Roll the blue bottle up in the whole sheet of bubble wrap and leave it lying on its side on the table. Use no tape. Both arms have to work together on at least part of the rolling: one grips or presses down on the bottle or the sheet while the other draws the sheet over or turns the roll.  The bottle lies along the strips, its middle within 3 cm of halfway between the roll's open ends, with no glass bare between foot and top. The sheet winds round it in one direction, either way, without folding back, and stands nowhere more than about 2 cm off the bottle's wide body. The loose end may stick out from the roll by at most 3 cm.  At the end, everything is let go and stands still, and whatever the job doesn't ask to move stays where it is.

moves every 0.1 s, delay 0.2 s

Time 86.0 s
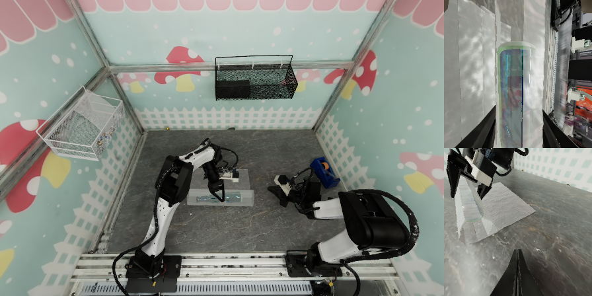C551 R559691341424542550556503583000 L501691327541569440503433426054

L502481492496499497490
L501482491496499498490
L500483491496499499490
L498485491496500500490
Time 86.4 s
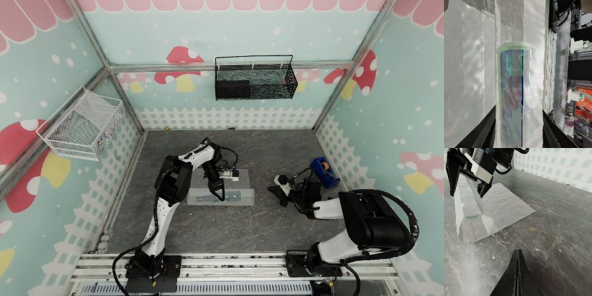C551 R559691341424542550556503583000 L501690327543568440503433426054

L497489491495500501490
L496493490494500502490
L496496491494500503490
L495496491494500503490
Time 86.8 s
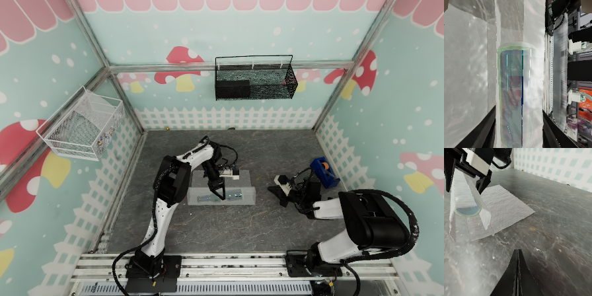C551 R559691341424542550556503583000 L502687327545567441501434425054

L495496491495500503490
L496496491495500503490
L495497491495500503490
L495496491495500503490
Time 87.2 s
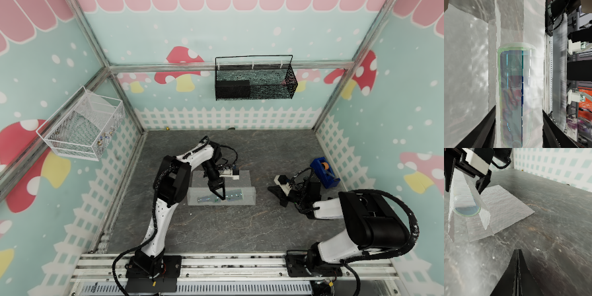C551 R559691341424542550556503583000 L502687327545567441501434425054

L496497491495500503490
L496497492495500503490
L496497492495500503490
L496497492495500503490
